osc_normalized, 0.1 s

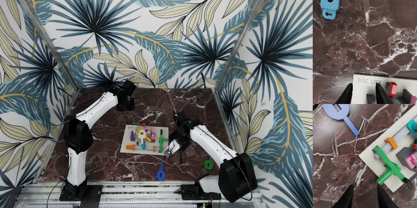R 211 -173 103, 2 28 -96, 67 70 22, 38. L 435 96 141, 32 -3 -95, 6 -100 6, 35. Camera -113 -65 890, 62 -1 -79, -1 -100 1

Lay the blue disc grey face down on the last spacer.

[-0.040, 0.041, -0.017, -0.017, 0.030, 0.061, 0.06, 0.064, 0.055, -0.010, -0.003, -0.016, -0.008, 0.24]
